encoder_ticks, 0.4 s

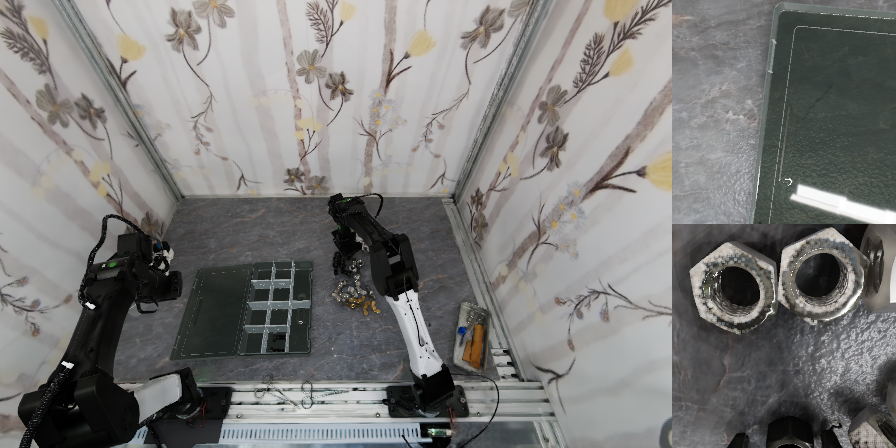R joints 23 144 127 -71 0 84, 453 -108 19, 3 1 -100, -88 -48 -3, 32. L joints 16 67 59 -64 3 5, 238 365 162, 32 5 -95, 16 -99 0, 20. Camera -130 -74 887, 64 0 -77, -1 -100 0
2307,3684,3493,1239,2043,3009,32,2233,2808,2722,1325,2084,2101,20

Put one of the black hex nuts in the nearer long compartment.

2307,3684,3491,1240,2043,3009,28,2233,2808,2722,1325,2084,2101,20
